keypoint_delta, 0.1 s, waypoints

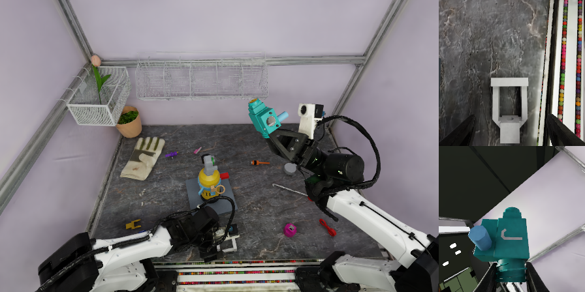R 114 357 330, -82 -56 9, -30 56 77, 33. L 8 814 222, 56 82 10, 16 1 -99, 76. Camera 878, 0 77 63, 100 0 0

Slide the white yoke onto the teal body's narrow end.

R499501502492517523511481473 L505512502499502497497501506
